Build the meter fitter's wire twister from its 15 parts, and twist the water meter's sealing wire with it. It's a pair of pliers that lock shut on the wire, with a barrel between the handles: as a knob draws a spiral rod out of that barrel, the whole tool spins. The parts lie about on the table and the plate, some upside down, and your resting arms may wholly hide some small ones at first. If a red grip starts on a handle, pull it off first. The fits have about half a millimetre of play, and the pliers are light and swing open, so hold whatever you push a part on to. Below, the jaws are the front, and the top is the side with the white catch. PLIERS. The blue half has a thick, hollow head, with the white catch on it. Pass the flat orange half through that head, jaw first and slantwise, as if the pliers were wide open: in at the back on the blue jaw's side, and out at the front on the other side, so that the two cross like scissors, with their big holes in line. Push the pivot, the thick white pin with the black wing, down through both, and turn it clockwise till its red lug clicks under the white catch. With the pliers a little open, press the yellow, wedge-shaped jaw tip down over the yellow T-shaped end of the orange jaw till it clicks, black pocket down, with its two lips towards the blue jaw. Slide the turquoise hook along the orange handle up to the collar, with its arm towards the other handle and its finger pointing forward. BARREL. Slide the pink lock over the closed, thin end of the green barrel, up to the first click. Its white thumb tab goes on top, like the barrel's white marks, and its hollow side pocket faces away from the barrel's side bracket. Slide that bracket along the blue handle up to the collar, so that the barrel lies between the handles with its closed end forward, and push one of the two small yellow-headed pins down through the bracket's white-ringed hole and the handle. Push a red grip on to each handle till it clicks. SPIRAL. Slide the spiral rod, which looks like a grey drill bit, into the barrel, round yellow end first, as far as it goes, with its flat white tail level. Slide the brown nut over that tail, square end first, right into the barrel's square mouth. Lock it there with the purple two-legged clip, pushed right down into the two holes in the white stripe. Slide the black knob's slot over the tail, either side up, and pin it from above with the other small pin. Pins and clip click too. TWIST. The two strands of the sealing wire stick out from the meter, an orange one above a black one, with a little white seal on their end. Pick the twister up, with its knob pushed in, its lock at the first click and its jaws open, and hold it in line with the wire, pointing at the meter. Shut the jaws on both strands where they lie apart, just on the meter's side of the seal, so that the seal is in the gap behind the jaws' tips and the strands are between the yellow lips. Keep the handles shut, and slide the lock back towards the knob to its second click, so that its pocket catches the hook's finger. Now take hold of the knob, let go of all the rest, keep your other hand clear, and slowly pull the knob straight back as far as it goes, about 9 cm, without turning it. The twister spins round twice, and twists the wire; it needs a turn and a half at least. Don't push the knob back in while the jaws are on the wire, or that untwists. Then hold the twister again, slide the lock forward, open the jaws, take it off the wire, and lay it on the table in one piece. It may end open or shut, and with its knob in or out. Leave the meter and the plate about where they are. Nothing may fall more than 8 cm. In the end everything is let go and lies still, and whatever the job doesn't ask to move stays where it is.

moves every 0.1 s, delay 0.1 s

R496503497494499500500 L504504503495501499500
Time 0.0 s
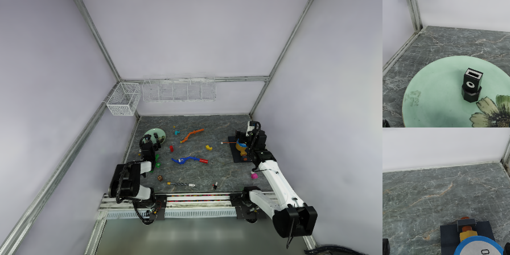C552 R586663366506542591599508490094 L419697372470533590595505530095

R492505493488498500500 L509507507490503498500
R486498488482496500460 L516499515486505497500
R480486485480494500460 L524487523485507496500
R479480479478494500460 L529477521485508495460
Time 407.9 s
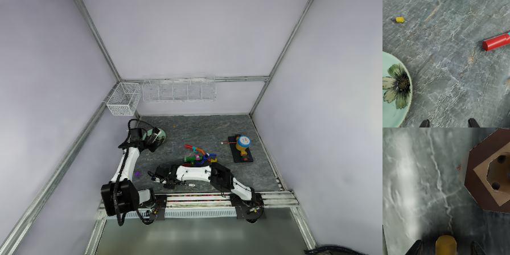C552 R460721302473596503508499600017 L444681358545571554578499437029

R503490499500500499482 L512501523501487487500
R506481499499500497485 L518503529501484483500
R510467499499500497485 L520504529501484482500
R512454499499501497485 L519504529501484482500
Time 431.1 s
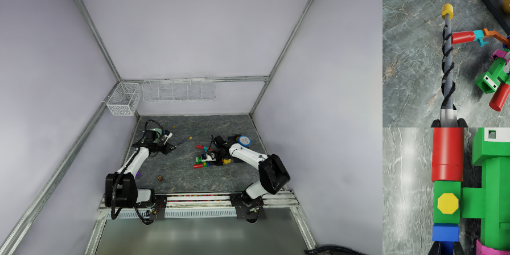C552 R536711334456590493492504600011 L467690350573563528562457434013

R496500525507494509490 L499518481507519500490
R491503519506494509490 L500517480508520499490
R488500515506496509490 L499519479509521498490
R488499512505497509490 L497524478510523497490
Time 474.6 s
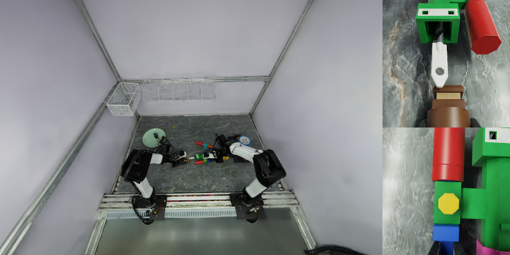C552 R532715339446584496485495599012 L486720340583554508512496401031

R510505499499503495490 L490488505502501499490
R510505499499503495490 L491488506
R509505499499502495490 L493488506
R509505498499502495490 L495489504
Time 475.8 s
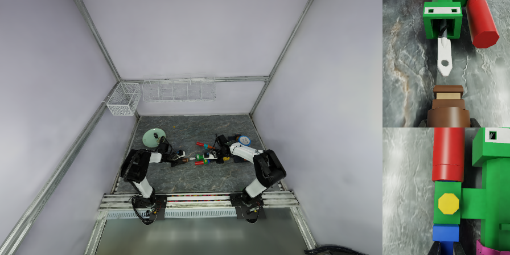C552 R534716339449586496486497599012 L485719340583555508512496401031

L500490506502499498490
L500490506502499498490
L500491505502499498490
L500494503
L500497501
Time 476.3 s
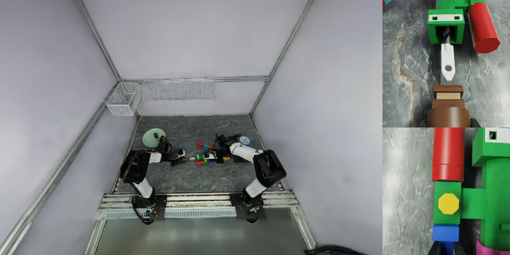C552 R534716339449586496486497599012 L485717341584554509512498401031

hold
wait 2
L500500500
L501501501500499500490
L502501500
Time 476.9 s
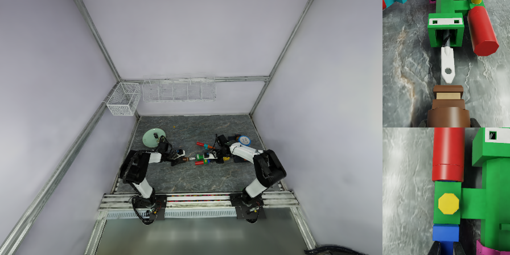C552 R534716339449586496486497599012 L485717341584553509512497401031

L502502498499499500490
L501503497
L500503497
L500504496
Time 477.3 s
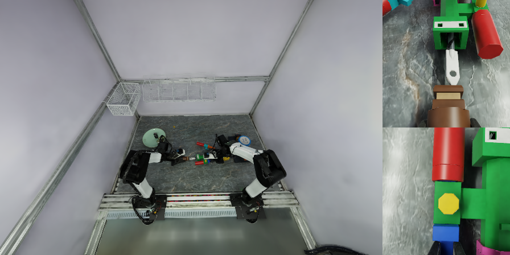C552 R534716339449586496486497599012 L485716342584553510514497401031

L500504496
L500504496
L500504496
L499504496
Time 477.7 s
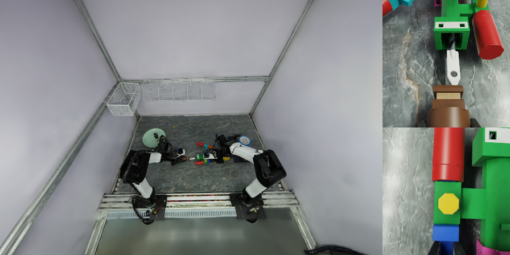C552 R534716339449586496486497599012 L485716342584552510514497401031

L500503497
L500502498
hold
hold
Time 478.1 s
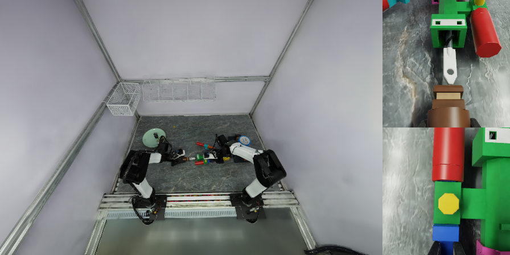C552 R534716339449586496486497599012 L485717341584553510513496401031

hold
L501500499
L503500499500499501490
L504500500
L505500502
L504501504
L504502504
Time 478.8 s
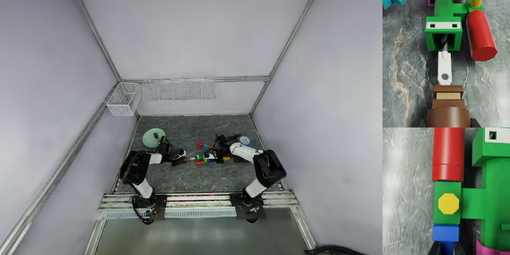C552 R534716339449586496486497599012 L487717341584553509513496401031

L504502505
L505502505
L505502505
L505502506
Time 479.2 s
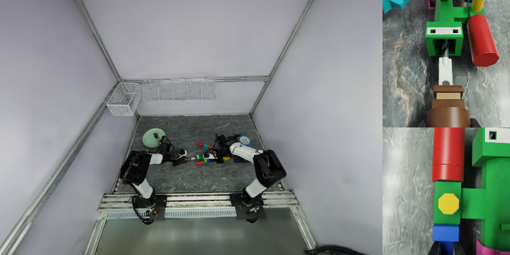C552 R534716339449586496486497599012 L489716341584553510513497401031

L503503503
L501504501
L500504501
L499504501
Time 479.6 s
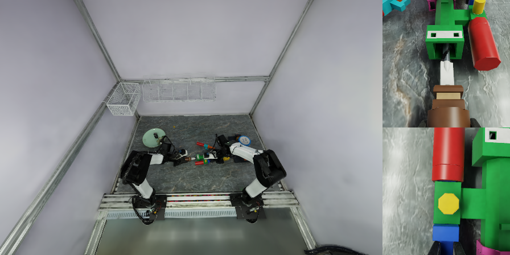C552 R534716339449586495486497599012 L489716341584553510514497401031

L499504501
L499504501
L499504501
L499504501
L499504501
L499504501
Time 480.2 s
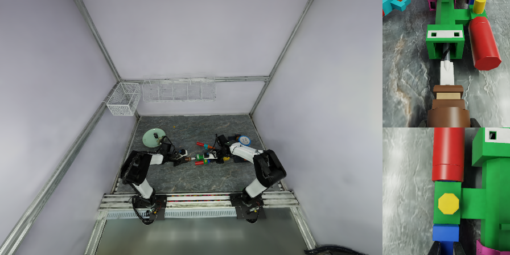C552 R534716339449586495486497599012 L489716341584553511514497401031

L500504500
L500503500
hold
hold
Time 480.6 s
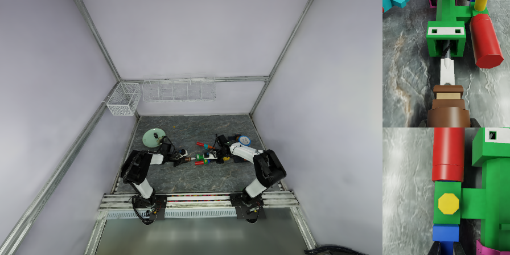C552 R534716339449586496486497599012 L489717341584553511515497401031

hold
L504496504
R499499500500499501490 L508491509502500499490
L510493509
L512495509502500500490
L511496509
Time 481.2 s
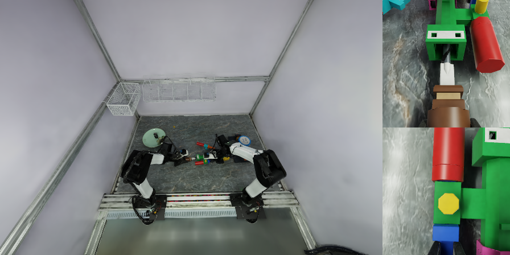C552 R534716339449586495486497599012 L491717341584554510514496401031

L512495509
L511495508
L512494508
L511495508
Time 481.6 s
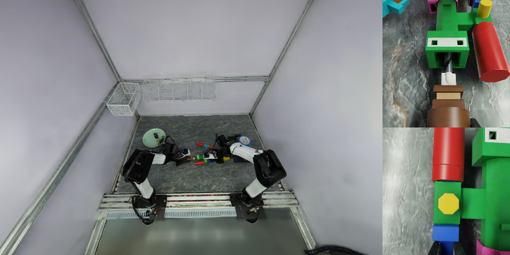C552 R535716339449586495486497599012 L494717342584554510514496401031

L512494508
L512495508
L512495508
R498500501 L512495508
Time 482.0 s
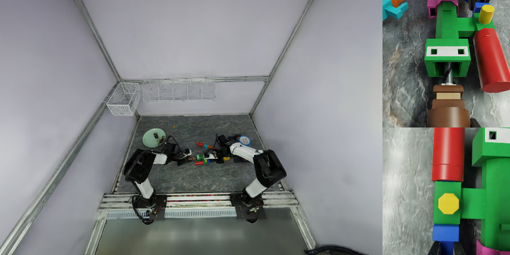C552 R535716338449586495486497599012 L497717342584554510514496401031

R498500501 L512495508501500499490
R499500501 L508496505
L505497501
R499500502501500500490 L503497500
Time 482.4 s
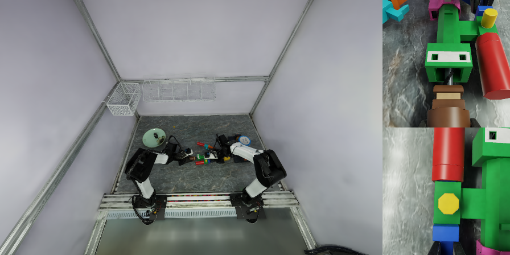C552 R535716339449586495487498599012 L498717343584554511515496401031

R499500501 L503497500
L503497500
L503497500
L502498500
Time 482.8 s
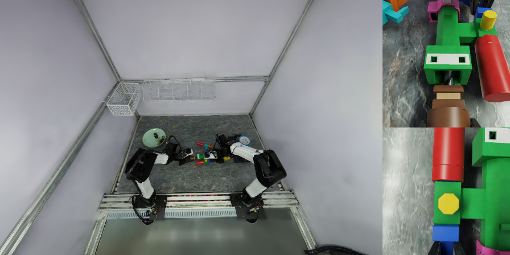C552 R535716339449586496487497599012 L499717343584553511515497401031

L501498500
L501498500
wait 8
L501499500500500502490
L501500500501500505490
L502499501502500505490
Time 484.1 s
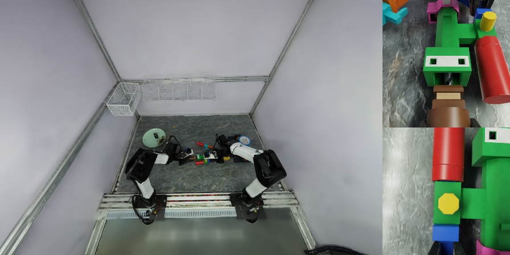C552 R535716339449586496487497599012 L499717343583555511515497401031

L503498501503500505490
L503498501502501503490
L502499501502501502490
R498499501 L502499501
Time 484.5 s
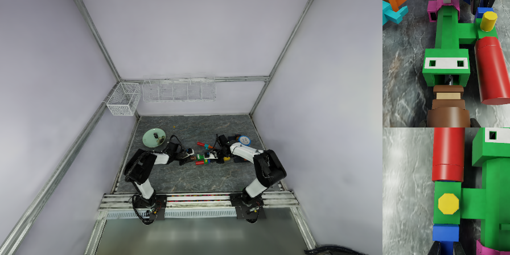C552 R535716339450586496487498599012 L500717343581557511515498401031

R498499501
R498499501
R498499501
R499499501
R498499501
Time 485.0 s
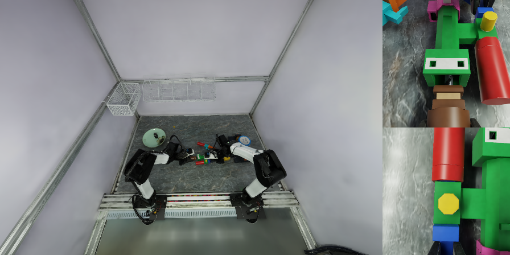C552 R535716339450586496487498599012 L500717343581557512515499401031

R498499501
R498499501
R498499501
R498499501
R498499501
R498499500 L502500500499501499490
R498499501 L504500500499502497490
R498499501 L504501500498502496490
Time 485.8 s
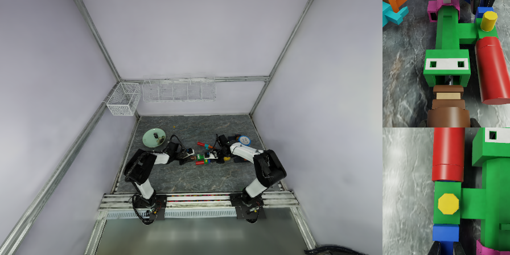C552 R536716339450587496488498599012 L500716343581558512515500401031

R498499500 L505503500497502495490
R498499500 L505503500497502495490
R498499500 L504502499497502495490
R497498500 L503501499497502496490
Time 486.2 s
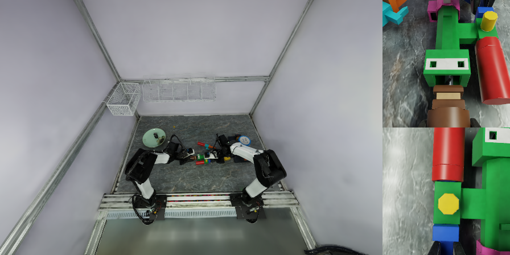C552 R536716339451587496488497599012 L500717344581557512514500401031

R497498499 L503501498497502496490
R497498499 L503501498497502496490
R497498499 L503501498497502496490
R497498500 L503501498497502496490
R496498500 L502501498498502496490
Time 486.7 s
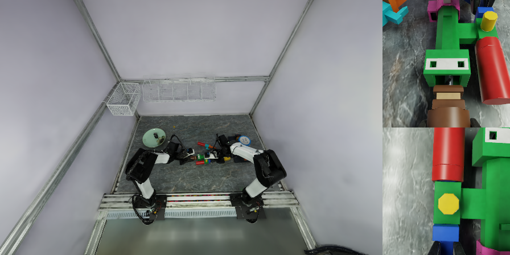C552 R536716339451587496488498599012 L500717344581557511514499401031

R496498500 L502500498498502497490
R496498500 L502500498498502497490
R496498500 L502500498498502497490
R496498500 L502500498498502497490
R496498500 L502500498498502497490
R496498500 L502500498498502497490
R496498500 L502500499498502497490
R496498500 L502500499498502497490
R496498500 L502500498498502497490
R496498500 L502500498498501497490
R496498500 L501500498498501497490
R496498500 L502500499499502496490
R496498500 L503500500499502495490
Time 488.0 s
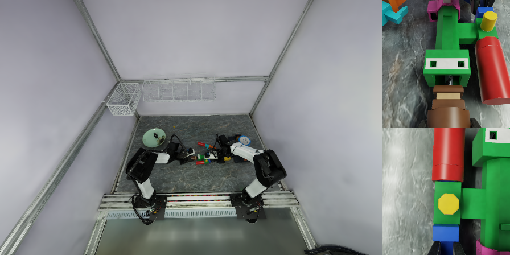C552 R536716339451587496488498599012 L500717344582557510514498401031

R496498500 L504501500499502495490
R496498500 L504502500500502495490
R495498500 L504501500500502496490
R495497499 L503500499500501497490
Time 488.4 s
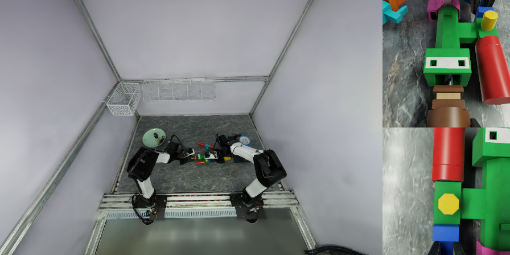C552 R537717339452588497488497599012 L501718344583555510513498401031

R494497499500498503490 L502499499499501497490
R494497499500498503490 L502499498499501497490
R494497499500498503490 L502499498500501497490
R494497499500498503490 L502499498500501497490
R494497499500498503490 L502499498500501497490
R494497499500499503490 L502499498500501497490
R494497499500499503490 L502499498500501497490
R494497499500498503490 L502499498500501497490
R494497499500498503490 L502499498500501497490
R494497499500498503490 L502499498500501497490
R494497499500498503490 L502499499500501497490
R494497499500498503490 L506499500502501500490
R493496499500498504490 L510500501504501503490
R493496499500498504490 L512499501503501502490
R493496499500498504490 L513499502
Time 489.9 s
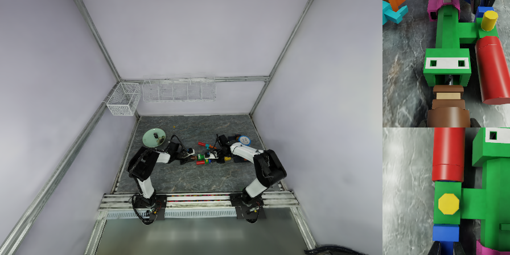C552 R538717340453588497489498599011 L502718345582556510513499401031

R490495498500497505490 L513499501
R489495498500497505490 L514498501
R488495498500496505490 L514498500502501499490
R486494498501496506490 L515497500502502498490
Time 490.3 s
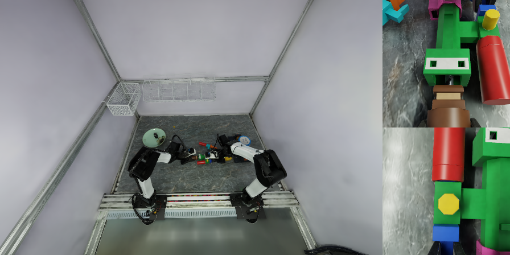C552 R538717339453588497490498599011 L503719345581557511514499401031

R485494498501496507490 L516495501502502498490
R484493499501496507490 L517494502503502497490
R483493499501496508490 L518493502503502497490
R483492499501495508490 L519492502503502496490
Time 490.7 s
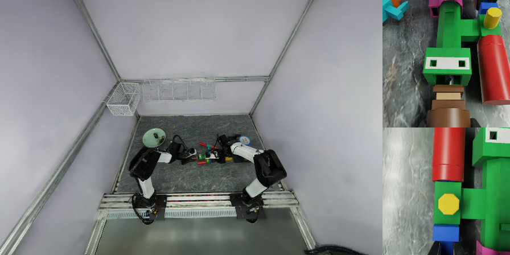C552 R539717339455589497490499600011 L503720345581558511514498401031

R481491499501495509490 L520490502504503496490
R481491499502495509490 L522490502505503496490
R479490498502494510490 L523488502505504495490
R477489498502494511490 L523487502506505494490
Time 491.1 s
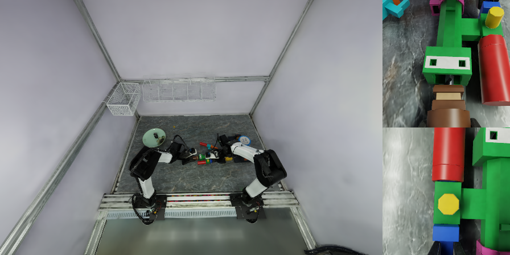C552 R539717340455589497491499600011 L504720345580559511515498401031

R477489497502493511490 L522487501505505494490
R476489497501493511490 L522487500505505494490
R478490497501494510490 L519489500504504495490
R480491498501495509490 L517491500504504495490
R482493498501495508490 L514492500503503496490
R484494498501496507490 L512494500502503496490
R484493498501496507490 L512494500502503496490
R484493498501495507490 L512494500502503496490
R484494498501496507490 L512494500502503496490
R484494498501496507490 L512494499502503496490
R484493498501496507490 L512494500502503496490
R484493498501495507490 L512494500502503496490
R484494498501495507490 L512494500502503496490
R484494498501496507490 L512494500502503496490
R484493498501496507490 L512494500502503496490
R484493498501496507490 L512494500502503496490
R484493498501495507490 L512494500502503496490
R484493498501496507490 L512494500502503496490
R484494498501496507490 L512494500502503496490
R484492498501495507490 L508495497501503498490
R484491497501495507490 L504495495500503500490
R484490497501495507490 L497494494499504502490
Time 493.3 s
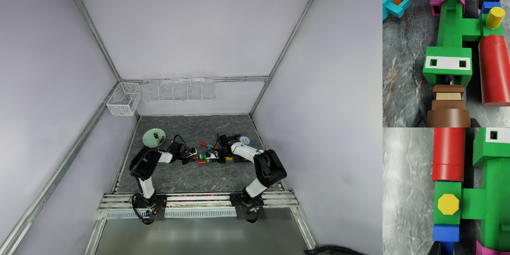C552 R539717340455589497491499600011 L504720345580559511515498401031

R483489497501495507490 L491492492499504503490
R483489497501495507490 L491492492499503503490
R485489498501496507490 L489493492499503503490
R488489501502497506490 L489493494500503503490
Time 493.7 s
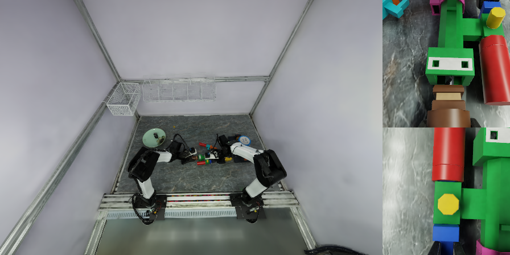C552 R538717339454588496489499599011 L502719344578562509514496401031

R490490502502497505490 L489493495500502503490
R492491502502498505490 L488494495500502503490
R494492503502498504490 L489494497
R496493504502499503490 L488494499501501502490
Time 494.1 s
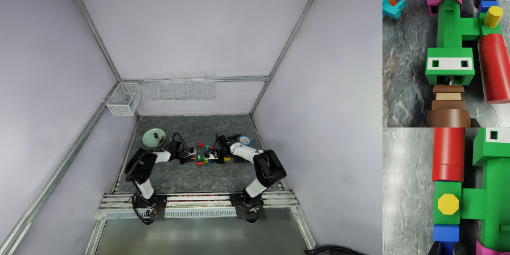C552 R536716338451587494487499599011 L500717343577564507513496401031

R498494504 L490495499
R499496503 L492496498
R501498501 L494498498
L495499498
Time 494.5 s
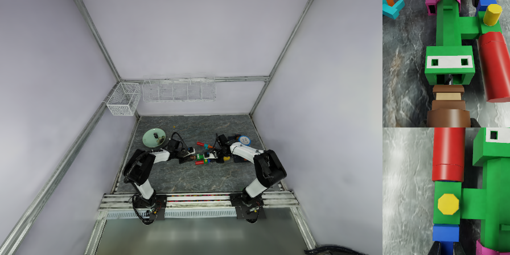C552 R535715339449586495487498599011 L499715344576564508512498401031

L495500498
L495500498
L495500498
L495500497
L495501497
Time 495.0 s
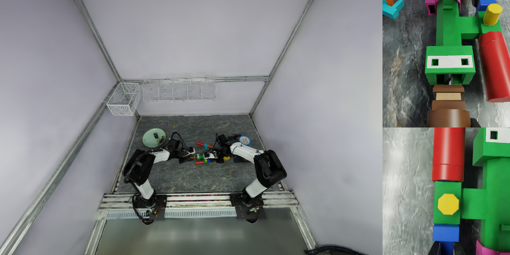C552 R535714339449586496487497599011 L499715344576564508512498401031

R502501500 L496502497
R502502500 L496503497
R502503500 L497503497
R502503500 L497503497
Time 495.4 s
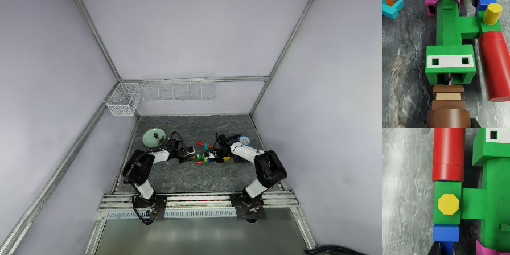C552 R534714339448585496486497599011 L498714344576564508512498401031

R503503500 L498503498
R503503500 L498503498
R503503500 L498503498
R503503500 L498503498
R503503500 L498503498
R503503500 L498503498
R503503500 L498503498
R503503500 L498503498
R503503500 L498503498
R503503500 L499502498
R503502500 L499502498
R501501500 L500501495498498503490
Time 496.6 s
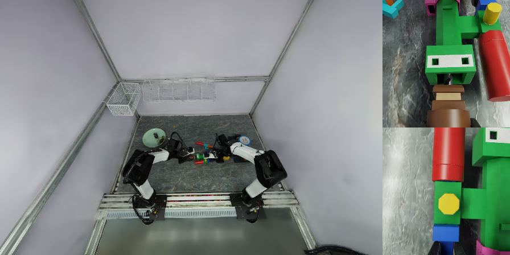C552 R534714339448585496486497599012 L498714344576564508512498401031

R500500500500500500490 L502501493496496504490
R499500500500500501490 L502502492496496504490
R499500500 L503503492497496503490
R499499500500499501490 L504502494497497503490
R498499500 L506500497498499503490
